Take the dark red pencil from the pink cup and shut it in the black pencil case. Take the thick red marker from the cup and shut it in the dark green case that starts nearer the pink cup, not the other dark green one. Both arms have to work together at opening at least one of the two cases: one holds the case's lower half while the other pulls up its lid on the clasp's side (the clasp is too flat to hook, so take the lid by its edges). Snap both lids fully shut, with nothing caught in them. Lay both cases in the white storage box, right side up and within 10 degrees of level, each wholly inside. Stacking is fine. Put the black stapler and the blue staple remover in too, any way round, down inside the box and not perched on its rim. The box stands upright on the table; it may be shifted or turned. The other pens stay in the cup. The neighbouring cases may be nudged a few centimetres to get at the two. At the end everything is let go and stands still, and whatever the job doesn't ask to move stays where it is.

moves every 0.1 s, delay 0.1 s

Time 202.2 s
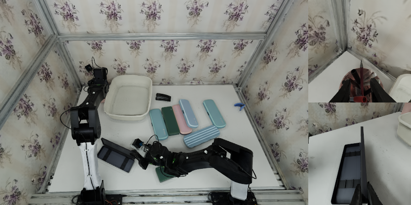C549 R475701343416538539544504590008 L411683451450546573578488561029

L500496501
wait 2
L500502498
L500502498
L500502498
L500502498
L500502498
L500502498
L500502498
L500501498
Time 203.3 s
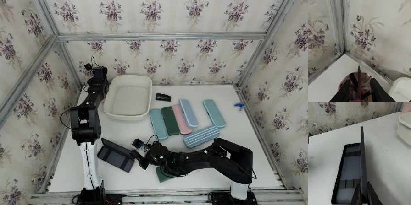C549 R475701343416538539544504590008 L411682452450544574578487561029

hold
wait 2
L497500504
L494500509
L491500513
L490502518
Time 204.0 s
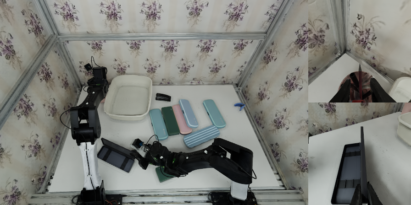C549 R475701343416538539544504590008 L410681452450544574578486561029

L490509517499499499500
L492513517
L495514512
L497513508
L499512505
